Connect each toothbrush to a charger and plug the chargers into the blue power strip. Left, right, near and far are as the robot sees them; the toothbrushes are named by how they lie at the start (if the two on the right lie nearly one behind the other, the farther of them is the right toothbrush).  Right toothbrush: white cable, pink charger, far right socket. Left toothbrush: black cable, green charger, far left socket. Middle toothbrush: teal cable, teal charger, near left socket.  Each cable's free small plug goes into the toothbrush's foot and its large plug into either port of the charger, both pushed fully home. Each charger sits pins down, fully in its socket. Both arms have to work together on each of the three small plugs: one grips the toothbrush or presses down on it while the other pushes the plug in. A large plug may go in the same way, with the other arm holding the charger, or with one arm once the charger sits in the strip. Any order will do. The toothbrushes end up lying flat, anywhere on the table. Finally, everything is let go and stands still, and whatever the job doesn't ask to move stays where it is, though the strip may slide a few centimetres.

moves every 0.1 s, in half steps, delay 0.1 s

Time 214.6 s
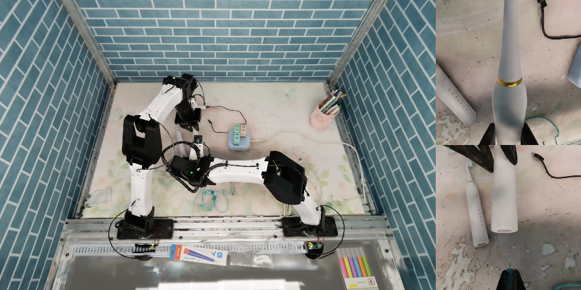C561 R479715357487567573598518501004 L478709384523597492597477500023

L500494500
R502504499
R500504497 L500504500
R500504497 L500504500
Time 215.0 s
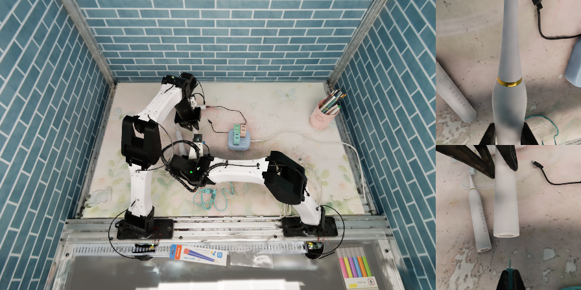C561 R479714358488566574598518500004 L478708385524597493597476500023

R502506499 L500504500
R502504499 L500504500
R502504499 L498504501
R500506497 L498504501
R502506499 L500504500
R502504499 L500504500
R501504502 L500504500
R499502506 L500504500
R497500510
R495498514
R493498517
R494500519
R496504518
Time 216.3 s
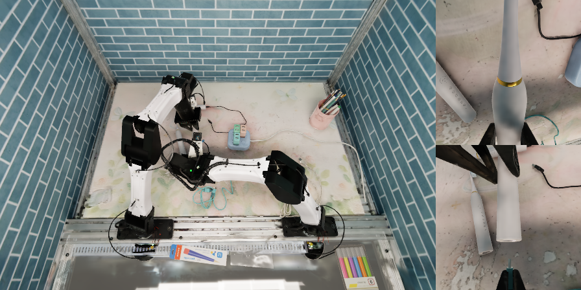C561 R478712359487565575598518501004 L478708385524597493597476500023

R497510510
R496516505
R497516502
R497516502 L499504498
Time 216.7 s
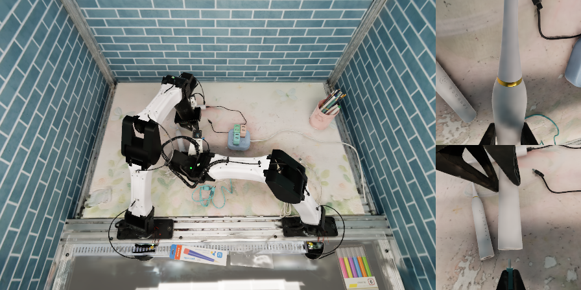C561 R478711361488565575598518501004 L478708385524597493597476500023

R497516502
R497516502
R497516502
R498516501
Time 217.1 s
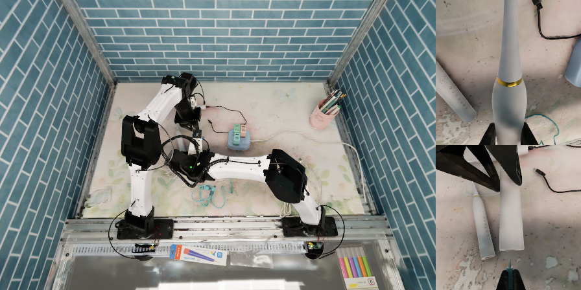C561 R478712361487566574598519501004 L478708385524597493597476500023

R500510500
hold
hold
hold
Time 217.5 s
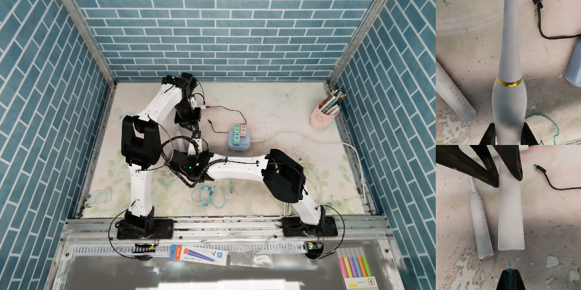C561 R478713361488566574598517501004 L478708384524597493597476500023

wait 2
R503500500
R504502502
R504502505
R503500510
R502500513
R501500514
R498498514
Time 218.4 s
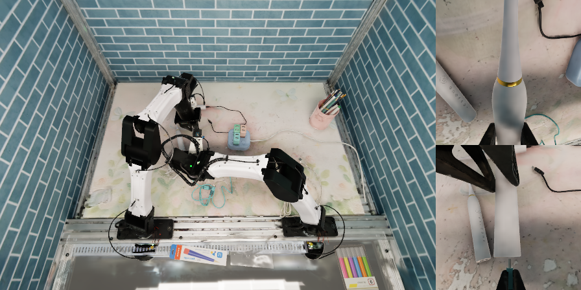C561 R479714362488567574599517501004 L478708384524597493597476500023

R496498515
R496498515
R496496515
R500492517507504503496 L498502487493500500490
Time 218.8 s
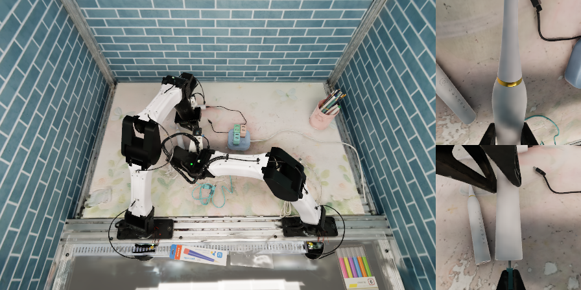C561 R479714364488567573599517501004 L478708385524597494597476500023

R503488518508506504496 L497504475487500502490
R505484524511508505496 L496504464482500503490
R507480530514510505496 L495504452478500504490
R507480530514510505496 L494504455478500504490
R508482529514510505496 L494504455478500504490
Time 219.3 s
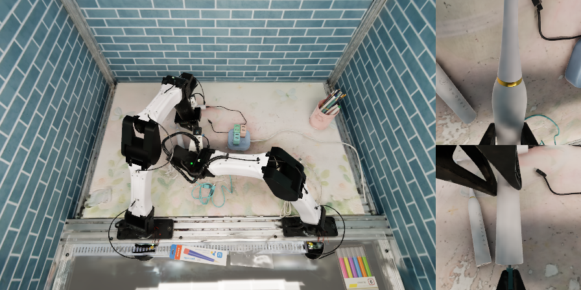C561 R478713364487567573599517501004 L478708385524597493597476500023

R508482529512510503496 L495504459480502502490
R509484526512510503496 L496504464482502503490
R506486518510506503496 L495504472487500502490
R504490512508506501496 L495504479488500501490
R501492509507504503496 L492502486491498501490
R500492507507504503496 L493502487493498500490
R501494504506502501496 L494502492496500501490
R498496501 L498502497497500500490
R499498498503500500496 L498500504500500500490
R498500497 L499500506502500499490
R498500497 L499500506
R498500497 L499500506
R498500497 L499500506
R498500497 L499500506
L499500506
R498500497 L499500506
L499500506
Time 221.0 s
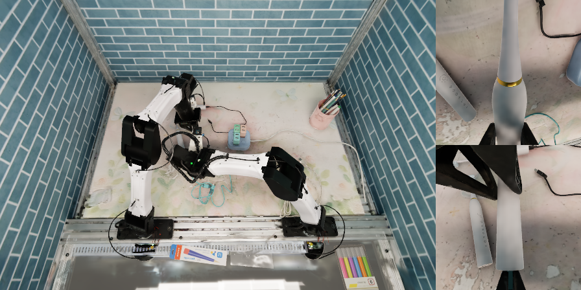C561 R478713364487566574598518501004 L477708384523597492597476500023

L499500506
L501500504
L501498504
L501498504
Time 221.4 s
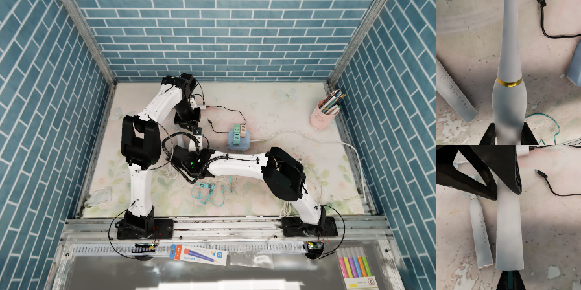C561 R478713365487566574598518501004 L477709384524597492597476501023

L501498504
L501498504
hold
hold
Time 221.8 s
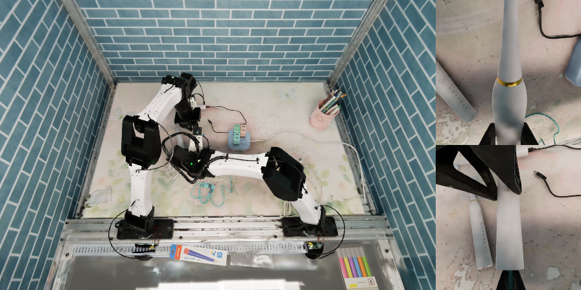C561 R478713365487565575598518501004 L477708384524597492597476500023

hold
R499502498497500500518
R499500498497500500518
R499502498497500500514
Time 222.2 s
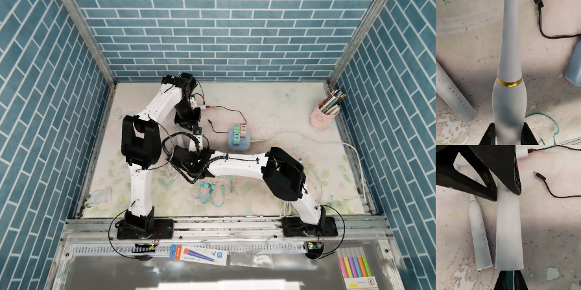C561 R478713365488565575598518501014 L477709384524597492597476500023

R498502497
R498502497 L500496503
R498502497 L501496502
R498504497 L501496502
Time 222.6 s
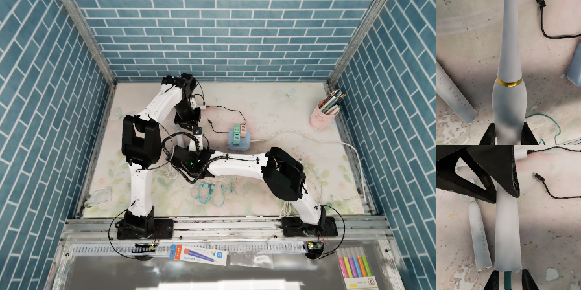C561 R478713365488565575598517501021 L477709384524597492597476500023

R498504497 L500496500
R501494492 L500496500
R502482486 L500496500
R504464482 L500496500
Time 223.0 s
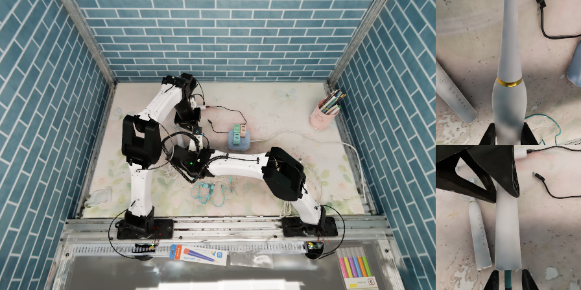C561 R479713365489566575599517500021 L477709384524597492597476500023

R505448476 L500496500
R506436471 L499496498
R507426468 L500496500
R516430471504498505500 L496498498501496502490
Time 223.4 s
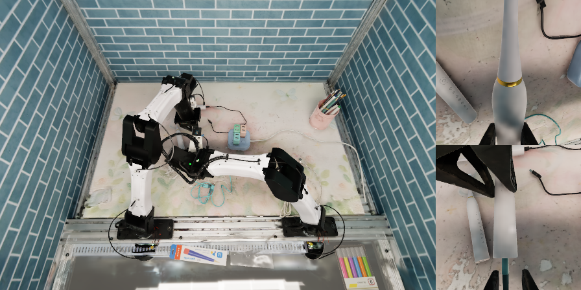C561 R479711362490567573599514500021 L477709384524597492597476500023

R527440476504496502500 L490500497500492503490
R553464474504496495500 L477506492496486505490
R577488470503494488500 L464510484493480507490
R589502466503492483500 L456512480493478507490
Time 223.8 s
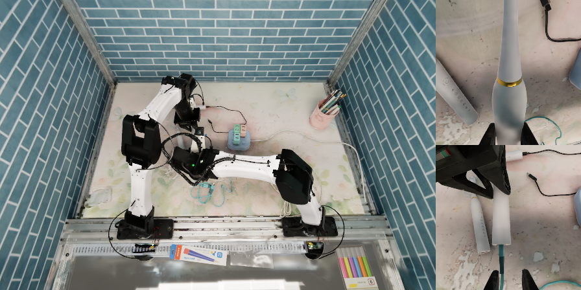C561 R483706358489568573599514502021 L476710385523597492597478503023

R587500467505492486500 L454508481493478507490
R575492471506492491500 L458506483496480505490
R573490472508492494500 L459506485496482505490
R575494473508490494500 L459510480496482505490
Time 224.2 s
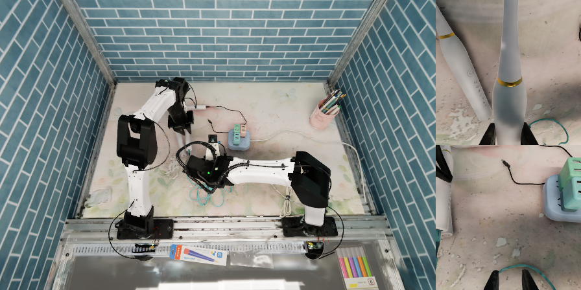C561 R498710352494570571600504504021 L468713382520597490597482514023

R576498472507490493500 L460508482497482507490
R576498475507490493500 L460510482497482507490
R575498473507492493500 L458508483497482507490
R576502472506492491500 L458510483497482507490
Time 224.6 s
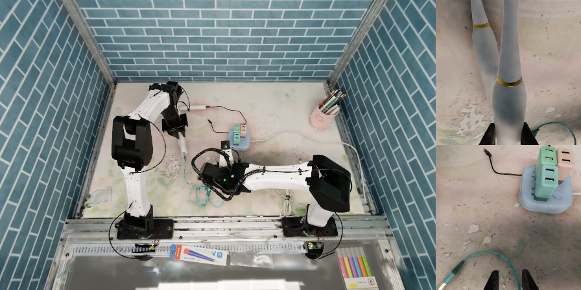C561 R511712347495571571600499508021 L462716380518598489596485523023

R578504471507492490500 L457510482496482508490
R581506472507490490500 L457510482496482508490
R582506473507490490500 L459510480496482508490
R580506474506492491500 L458512479496482508490
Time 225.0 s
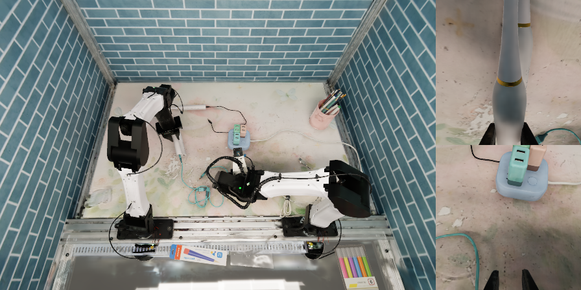C561 R524715342497571570599493511021 L455718377516598488594488532023

R580508474505492489500 L456512480496482508490
R582512473505492486500 L459510480496482508490
R586514473504490485500 L457510482497482510490
R591516472504490485500 L458510479497482510490
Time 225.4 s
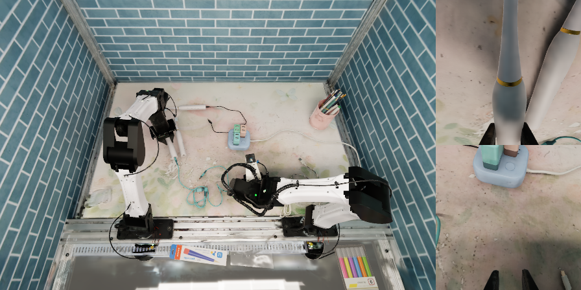C561 R535718337497571570598490514021 L449721375514598487591492540023

R589516473503492483500 L459510478497482510490
R585516474503490480500 L462510481496482508490
R577516477503490480500 L468508483496482508490
R572516480503492480500 L474506484496484508490
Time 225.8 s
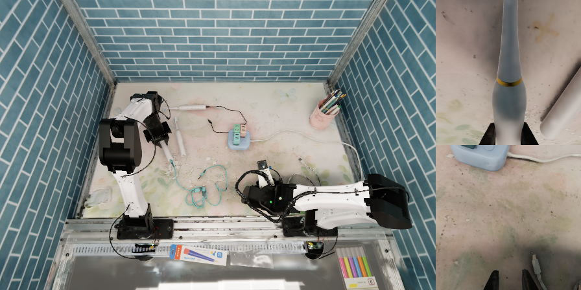C561 R547720333498572570597485518021 L442723373512598487587496548023

R551510488504494485500 L484504484497490507490
R541512492504494485500 L488512487497492507490
R537514493505494486500 L491518487496494505490
R538514495505496486500 L491522487498494504490
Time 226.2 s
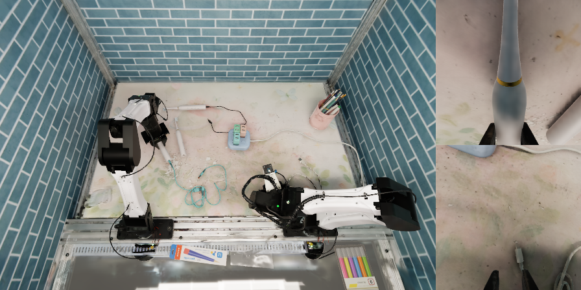C561 R553722330500572569596481521021 L440725372510599487585498552023

R530516498505496489500 L492522489498494504490
R523516501504498492500 L493522487497496502490
R518518502504498495500 L496520491
R511520502505498496500 L497520490
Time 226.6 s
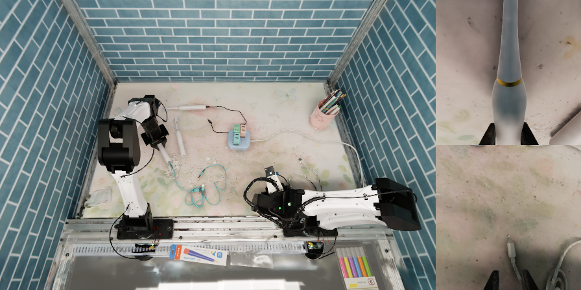C561 R556724329502573569595477522021 L439727372510599488584498554023

R510522503505498496500 L496524488494498502490
R510516503505498496500 L497522485494498502490
R508508504 L497520485492498503490
R507504503 L497518482492498503490
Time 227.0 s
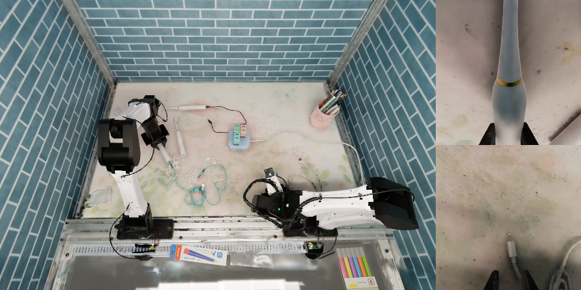C561 R556727329502573569595477522021 L439728373510599489584497554023

R510504503506498498500 L497516482492498503490
R511504502505498496500 L497516482491498501490
R511504502505498496500 L497516482491498501490
R510500503 L497514485491498501490
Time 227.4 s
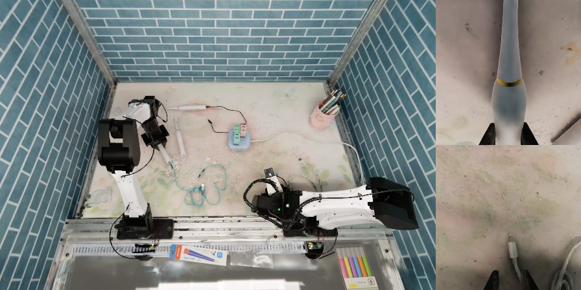C561 R556727329502572569595477522021 L439728373510599489584498554023

R504498502 L498512487492498503490
L499508491
L500502493
L501502494
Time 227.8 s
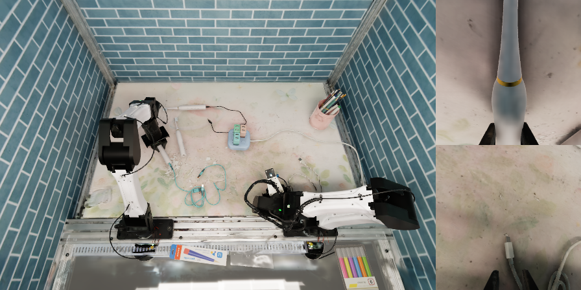C561 R557727330502571570595476522021 L439730372509599487584500555023

L501502494
L501502494
L501502494
L501502494
L501502494
L501502494
L499500496
L499502496
hold
L500500497499502498514
L500502497499502498511
L500500497499502498510
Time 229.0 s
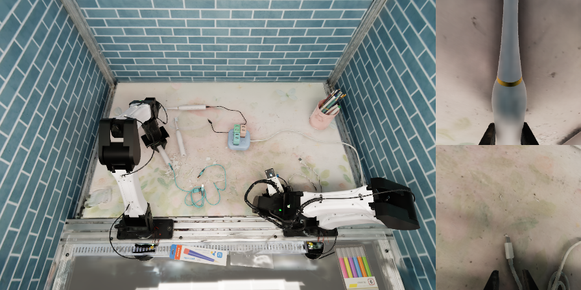C561 R557727330502571571594476522021 L439730371508599485583501555029

L502498506
L502494513506502498500
L503494515509500499500
L502494513507500500500
L502494513506500498500
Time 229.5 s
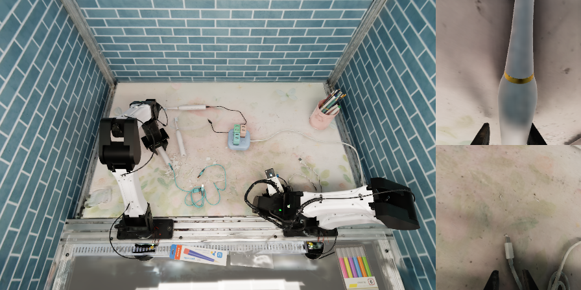C561 R557727330502571571594476522021 L439731369508598483583502555034

R502504506494498502500 L501480512
R504508512486496505500 L501466509
R504514522474492511500 L501448509
R497522527463484514500 L502432506
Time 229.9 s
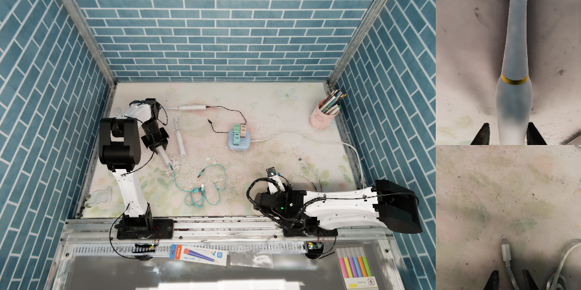C561 R559727331502573569595477522021 L439730370508598484583502555034

R486528522465478513500 L516432516504506499500
R475534513471472511500 L532440524504512499500
R468532503481474508500 L548456539502520499500
R468528503489480508500 L561470547497526500500
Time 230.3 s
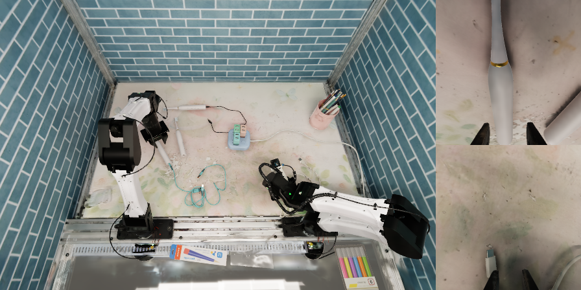C561 R562732335497582557595485526021 L441721375508599487585500553034

R472518505496488508500 L550490538494522499500
R479510505496492508500 L545500532490520500500
R483510500496494508500 L540498525488520501500
R484510499496496508500 L541492532493520500500
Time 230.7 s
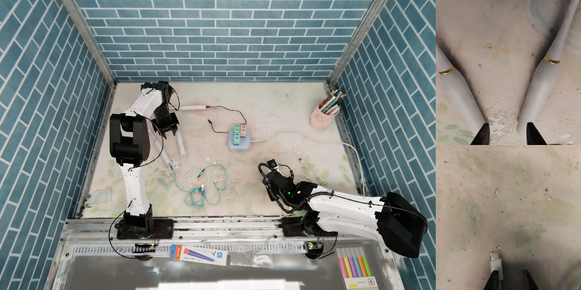C561 R560734335495583555594485532021 L450719383507599487591499541034

R485510496496496508500 L527496517493514500500
R485510496494498509500 L523500508491512501500
R486510498494498509500 L519504506491510501500
R486510498494498509500 L518508512494510502500
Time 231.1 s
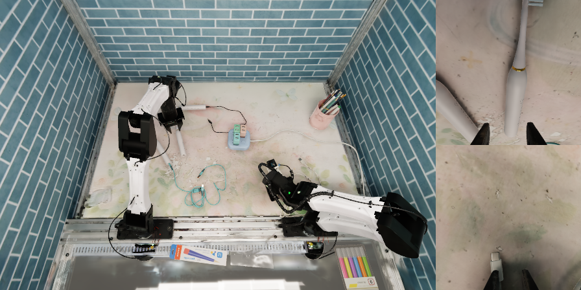C561 R560734335494583555594485532021 L455718389506599486594499534034

R486510498496498508500 L514508505494508502500
R486510498495498506500 L510512500494506502500
R486510498495498506500 L503516498494504502500
R485510496493496507500 L500520497
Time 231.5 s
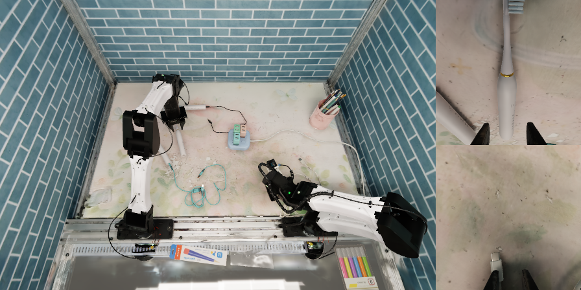C561 R560734335494583555594485532021 L457718391506599485595499531034

R486510495493496507500 L499524498
R486510495493496507500 L499526498
R488510497495498506500 L499524498
R488510497495498506500 L500522497
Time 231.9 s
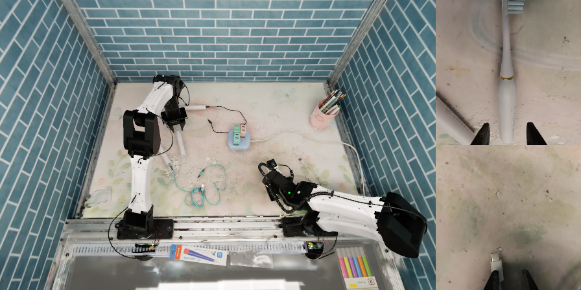C561 R560734335494583555593485532021 L457720390506599484595500531034

R488510497495498506500 L500518500
R486510495493498507500 L499516498
R486510495493498507500 L500516497
R486510495493498507500 L500516497
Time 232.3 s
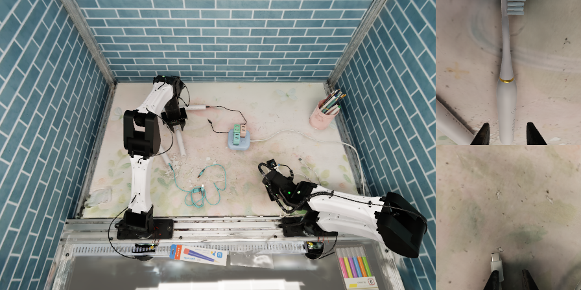C561 R560734335494583555593485532021 L457721391506599484595499530034

R488510497493498507500 L500514497
R486510495493498507500 L500508497
R488510497493498507500
R488510497495498506500
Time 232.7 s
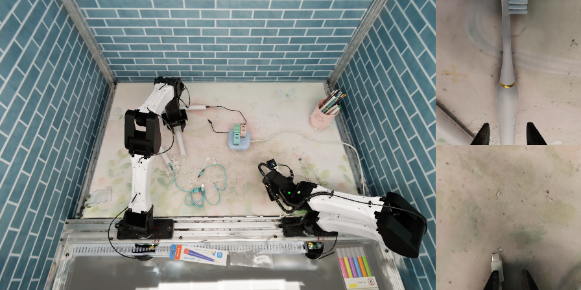C561 R560734335494583555593485532021 L457723390505598482595501530034

R488510497495498506500
R489510495495498506500
R489510495495498506500
R489510495495498506500
R489510495495498506500
R489510495495498506500
R489510495495498506500
R489510495495498506500
R489510495495498506500
R491510494495498506500
R491510494495498506500
R495500496497498502500 L499508496
R499492498500498500500 L500516493503502500500
